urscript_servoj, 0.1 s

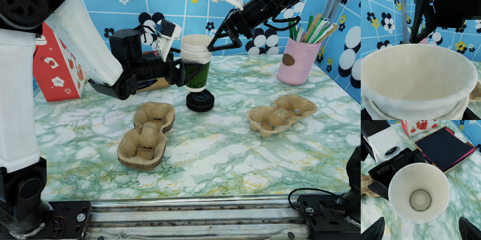R joints 19 96 81 -41 -38 -40, 364 -74 221, 24 72 -65, 95 -32 -2, 93. L joints -28 114 46 66 40 1, 373 -14 159, 38 -93 -3, -93 -38 2, 82. Camera -183 27 427, 75 0 -66, -2 -100 -1
servoj([0.3378, 1.6708, 1.4214, -0.7156, -0.6552, -0.7023]) # right
rq_move(3) # right
servoj([-0.4808, 1.9913, 0.8056, 1.1577, 0.6901, 0.0111]) # left
rq_move(34) # left

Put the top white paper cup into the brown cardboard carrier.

servoj([0.3557, 1.6827, 1.4315, -0.7039, -0.6412, -0.6808]) # right
rq_move(0) # right
rq_move(44) # left
